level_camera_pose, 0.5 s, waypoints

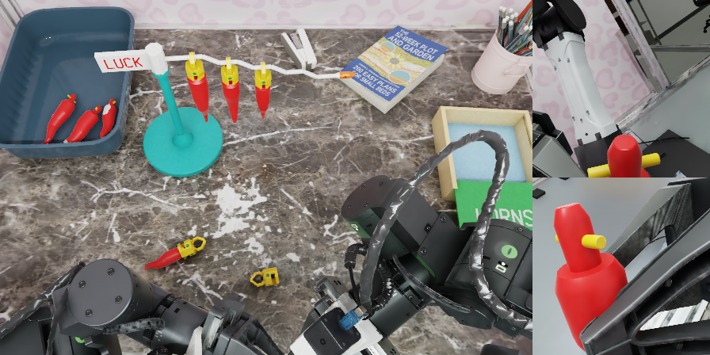R 34 482 23, -73 41 -54, -58 4 82, 18. L 19 453 7, 90 -6 -43, -35 49 -80, 23. Camera 716, 0 89 46, 100 0 0
R509620256427541446442504582018 L505613252590494457465549420023

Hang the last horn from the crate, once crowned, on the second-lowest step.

R511620256428541445441505581029 L505613252590494456465549420000
